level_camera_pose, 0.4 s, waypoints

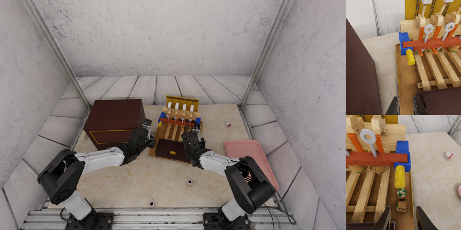R 124 766 509, 19 54 82, 98 -4 -20, 36. L -122 738 524, 28 48 83, 95 1 -32, 18. Camera 881, -1 74 67, 100 1 0
R531691377519554582598496480036 L469685381528548583595501468018

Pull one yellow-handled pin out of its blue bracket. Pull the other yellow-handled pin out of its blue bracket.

R531688381518550585598500480036 L474685387521549585597500476036
